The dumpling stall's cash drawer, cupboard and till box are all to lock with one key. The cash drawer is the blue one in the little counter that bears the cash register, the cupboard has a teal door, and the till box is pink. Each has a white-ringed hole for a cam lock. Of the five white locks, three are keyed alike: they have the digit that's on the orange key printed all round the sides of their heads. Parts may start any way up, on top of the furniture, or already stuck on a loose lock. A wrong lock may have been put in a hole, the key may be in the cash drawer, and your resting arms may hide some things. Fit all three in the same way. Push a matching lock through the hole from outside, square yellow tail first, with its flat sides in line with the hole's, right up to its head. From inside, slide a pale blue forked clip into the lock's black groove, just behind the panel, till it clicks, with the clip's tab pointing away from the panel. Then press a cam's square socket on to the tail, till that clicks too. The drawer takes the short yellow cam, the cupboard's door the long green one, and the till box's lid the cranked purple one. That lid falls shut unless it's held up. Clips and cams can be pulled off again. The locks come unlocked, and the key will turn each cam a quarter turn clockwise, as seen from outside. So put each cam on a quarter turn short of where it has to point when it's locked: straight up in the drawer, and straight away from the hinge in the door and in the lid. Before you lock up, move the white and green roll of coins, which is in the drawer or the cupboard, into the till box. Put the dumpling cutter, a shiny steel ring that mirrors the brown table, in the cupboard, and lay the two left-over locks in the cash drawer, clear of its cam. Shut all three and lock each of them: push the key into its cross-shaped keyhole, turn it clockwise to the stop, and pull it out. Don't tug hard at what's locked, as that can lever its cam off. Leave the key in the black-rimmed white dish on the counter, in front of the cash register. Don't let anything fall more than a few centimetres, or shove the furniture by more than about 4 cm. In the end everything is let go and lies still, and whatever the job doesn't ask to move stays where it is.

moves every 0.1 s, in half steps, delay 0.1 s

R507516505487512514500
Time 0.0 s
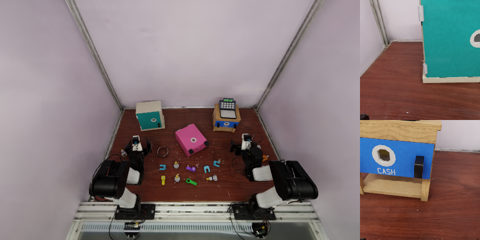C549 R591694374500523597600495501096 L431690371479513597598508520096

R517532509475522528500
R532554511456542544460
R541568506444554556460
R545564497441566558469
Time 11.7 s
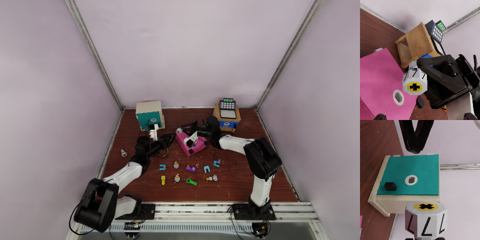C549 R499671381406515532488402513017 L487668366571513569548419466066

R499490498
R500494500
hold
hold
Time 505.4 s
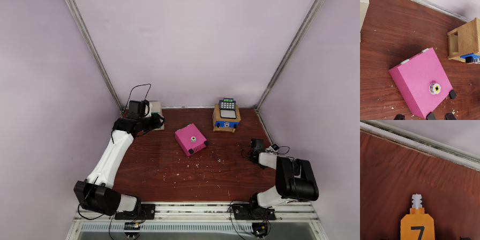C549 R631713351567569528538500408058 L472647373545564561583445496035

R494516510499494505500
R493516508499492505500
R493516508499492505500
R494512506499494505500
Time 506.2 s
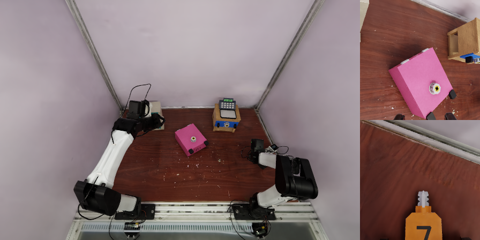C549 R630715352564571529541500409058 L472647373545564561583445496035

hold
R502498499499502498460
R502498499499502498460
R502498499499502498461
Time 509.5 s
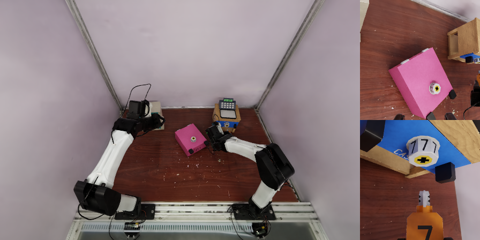C549 R576691382559549564567426495030 L472647373545564561583445496035

R488496516503496510490
R488496512503496510490
R487498510503496510490
R487498510503496510490
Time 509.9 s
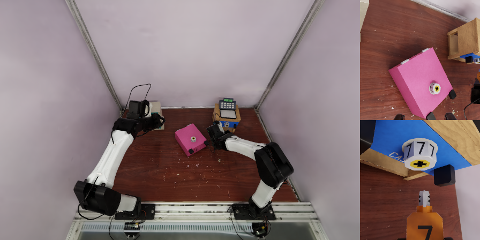C549 R576691382559549564568427494030 L472647373545564561583445496035

R489498509504498507490
R494496506503498505490
R496498505
hold
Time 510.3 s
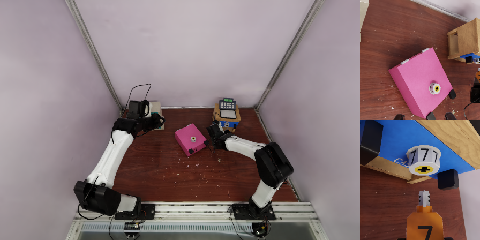C549 R574691384556550566570429494030 L472647373545564561583445496035

hold
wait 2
R502498503
R502498511499502503490
R501498513
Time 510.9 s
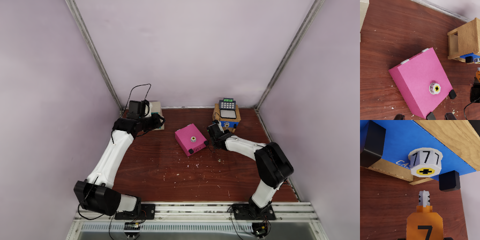C549 R574691384556550566571429494030 L472647373545564561583445496035

R503500517
R508508514
R507512512
R505510509
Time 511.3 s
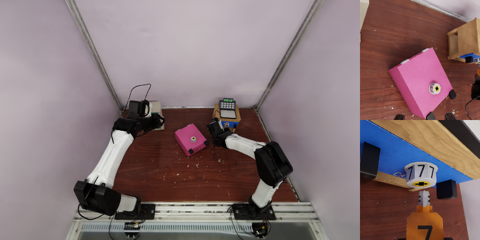C549 R574690387555551566572431493030 L472647373545564561583445496035

R502508503
R501508502
R503508501
R503508501
R503508501
R503506501
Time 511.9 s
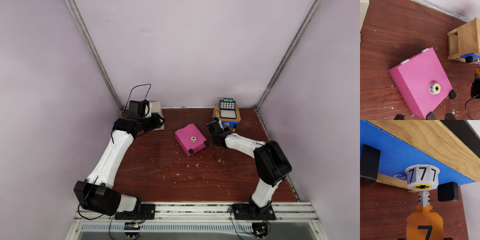C549 R574690387555551566572431494030 L472647373545564561583445496035

R502504499
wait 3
R501500502
R501502506
R501502506
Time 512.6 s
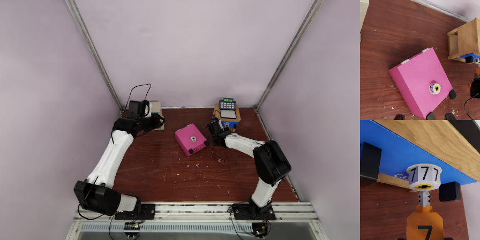C549 R574690388555551566572430494030 L472647373545564561583445496035

R503502505500502500490
R502502503
R499500503
R500500504
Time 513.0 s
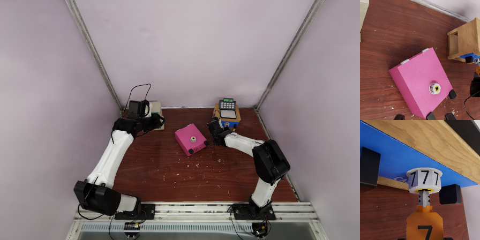C549 R575691389556551566571430494030 L472647373545564561583445496035

R502500503
hold
hold
hold
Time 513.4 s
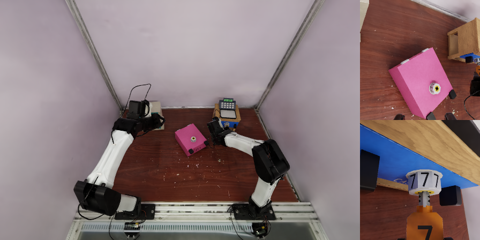C549 R575691389556551565571430493030 L472647373545564561583445496035

hold
R500500507
R501500513
R501498518
R501498518
R500498512
R499498505
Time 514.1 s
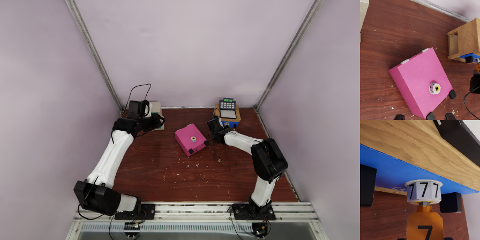C549 R575691392556551565572430493030 L472647373545564561583445496035

R496498500505500513490
R492500498509500527490
R492498498510500541490
R489498497510498550490
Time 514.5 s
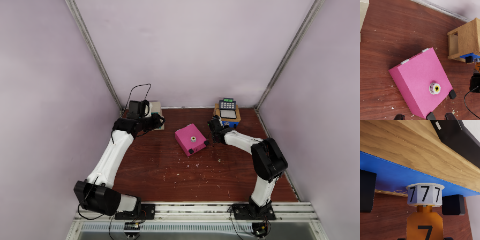C549 R575691392553554565576435492030 L472647373545564561583445496035

R486496496509496555490
R485496497508496558490
R485494497509496559490
R483494498509496559490
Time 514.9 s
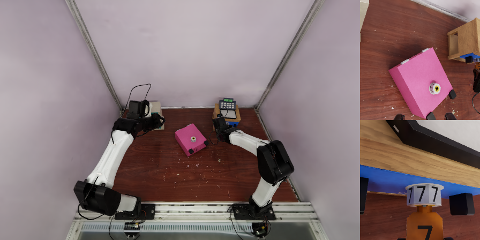C549 R575691392539563567589455491030 L472647373545564561583445496035

R483494498510496561490
R481492499512496560490
R480490498512496560490
R480488498512496560490
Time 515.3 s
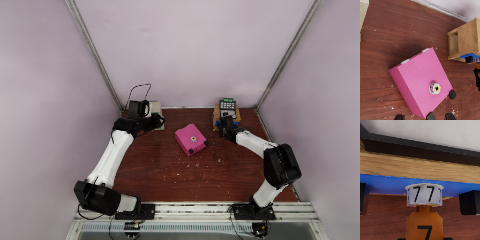C549 R575691392522570568597479490030 L472647373545564561583445496035

R478486499512494560490
R478486499511494558490
R478484499511494558490
R478482499511494558490
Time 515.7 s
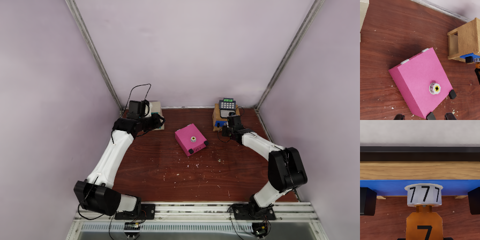C549 R575691392504571570599505489030 L472647373545564561583445496035

R478482499512494560490
R478480499514492559490
R478490499511494558490
R478498499508494558490
